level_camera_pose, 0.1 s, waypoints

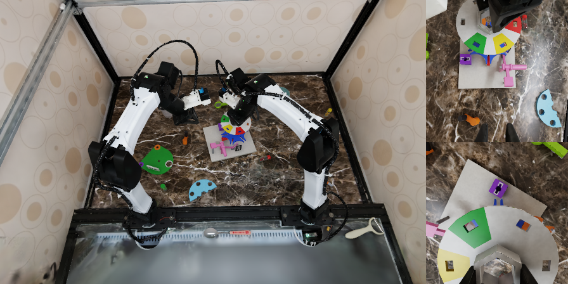R 79 747 500, -17 97 18, 72 0 70, 41. L -79 683 458, 55 84 5, 22 -8 -97, 17. Camera 923, -2 88 47, 100 2 0
R520687375483597518572500570041 L480671364555584505522492403017

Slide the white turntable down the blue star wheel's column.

R520689375482597518572500570000 L480671365555584506522492403018
